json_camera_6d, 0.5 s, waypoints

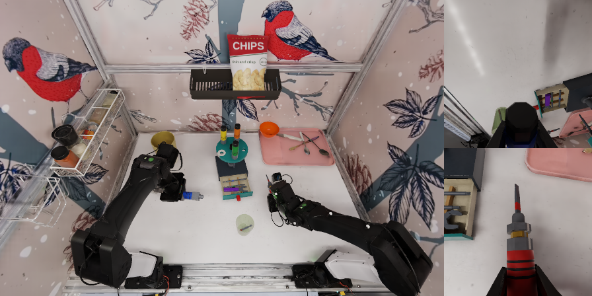R 226 208 888, -7 -4 100, 99 -16 7, 26. L -151 178 779, 26 54 80, 12 -84 53, 26. Camera 885, 0 -65 -76
{"right": {"position": [0.226, 0.208, 0.888], "rotation": [-0.153, -0.987, -0.050, 0.986, -0.156, 0.065], "gripper": 0.026}, "left": {"position": [-0.151, 0.178, 0.779], "rotation": [-0.959, 0.042, 0.281, 0.118, -0.840, 0.529], "gripper": 0.026}}

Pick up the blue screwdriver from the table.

{"right": {"position": [0.232, 0.207, 0.933], "rotation": [-0.211, -0.973, -0.092, 0.964, -0.223, 0.147], "gripper": 0.000}, "left": {"position": [-0.151, 0.178, 0.779], "rotation": [-0.959, 0.042, 0.282, 0.118, -0.841, 0.527], "gripper": 0.000}}
